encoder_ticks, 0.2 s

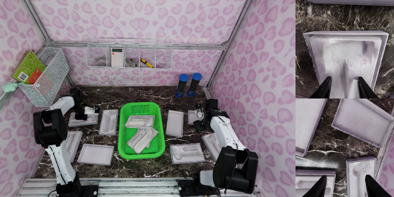R joints -14 79 56 -49 3 -25, 286 -379 125, 28 -14 -95, 18 -97 19, 61. L joints 8 123 93 -49 2 94, 448 357 41, 19 -1 -98, -98 -7 -19, 44. Camera -109 -32 876, 64 -4 -77, -5 -100 1
1893,2943,2690,1488,2083,1758,61,2136,3449,3105,1495,2070,3115,44

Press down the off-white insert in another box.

1912,2948,2700,1477,2085,1760,62,2133,3455,3100,1486,2070,3112,44
